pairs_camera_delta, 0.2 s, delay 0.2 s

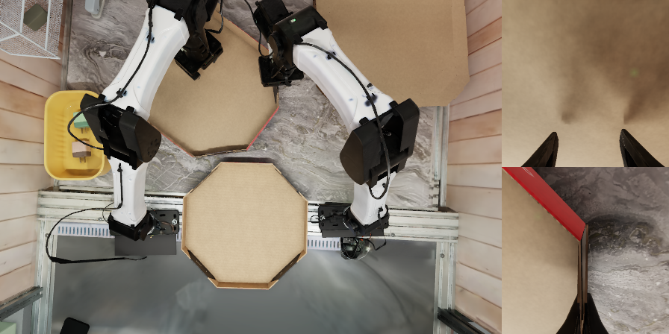R 66 -236 681, -8 2 100, 99 -14 8, 5. L -127 -271 677, -1 6 100, 69 -73 5, 59. Camera 739, 0 -2 -100

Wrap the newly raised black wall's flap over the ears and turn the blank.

R: position x=-3 y=-18 z=+20 rotation rx=-0.1 ry=+5.3 rz=-8.2 grip=-5 | L: position x=+0 y=-3 z=-12 rotation rx=+1.5 ry=+0.6 rz=+0.0 grip=+1
